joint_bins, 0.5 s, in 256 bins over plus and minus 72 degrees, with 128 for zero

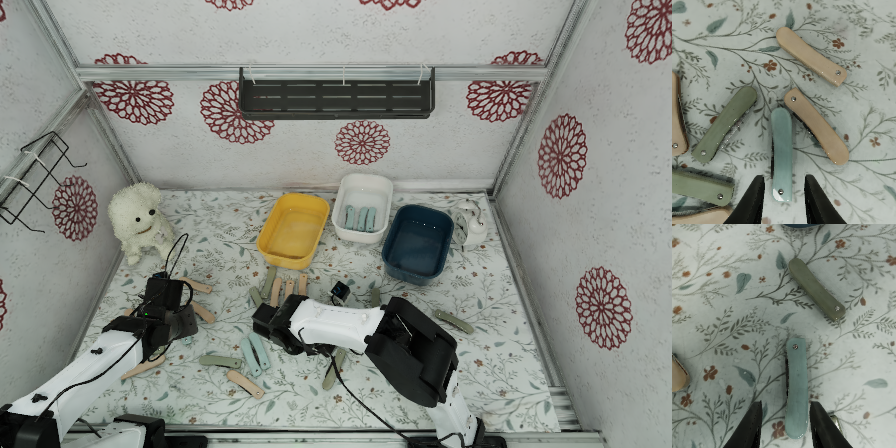R joints 60 116 81 -65 38 103, 256 -52 65, 50 -38 -77, -62 -79 -2, 37. L joints -8 66 31 -26 -16 -22, 266 308 69, 51 17 -84, 31 -95 -1, 28. Camera -130 -62 893, 64 0 -77, 0 -100 0

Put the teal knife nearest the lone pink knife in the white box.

128 128 128 128 128 128 101 128 128 128 128 128 128 72
